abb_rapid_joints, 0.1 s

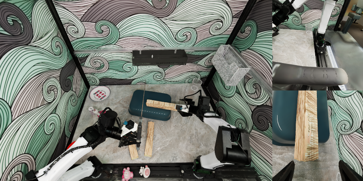R joints -9 86 47 -3 -37 -86, 392 -260 134, 68 50 -54, 69 -17 71, 81. L joints -39 50 45 -29 55 20, 97 44 264, -16 -93 -32, -98 12 16, 27. Camera -141 35 897, 67 3 -74, 1 -100 -3
T_ROB_R: MoveAbsJ [-9.1,86.4,46.6,-3.3,-36.9,-85.9], vmax, fine, tool0;
T_ROB_R: g_MoveTo 81.0;
T_ROB_L: MoveAbsJ [-38.7,49.7,44.7,-29.2,54.9,19.9], vmax, fine, tool0;
T_ROB_L: g_MoveTo 27.2;

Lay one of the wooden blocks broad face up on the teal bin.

T_ROB_R: MoveAbsJ [-9.2,92.5,60.9,-31.4,-41.2,-84.5], vmax, fine, tool0;
T_ROB_R: g_MoveTo 80.8;
T_ROB_L: g_MoveTo 0.0;
